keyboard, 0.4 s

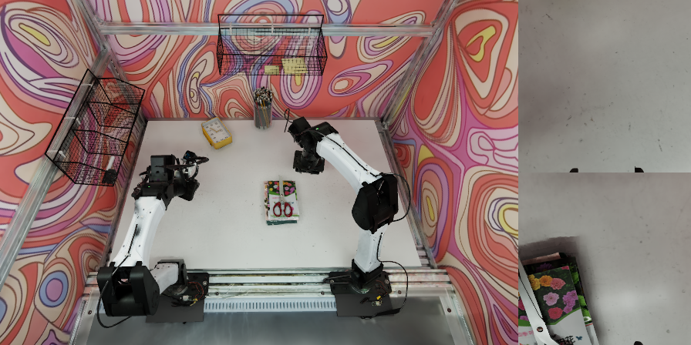R 173 835 547, 5 99 16, 98 -2 -18, 34. L -226 819 485, 26 78 58, 91 0 -41, 30. Camera 985, 0 84 54, 100 0 0

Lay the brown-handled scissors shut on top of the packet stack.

R> r1
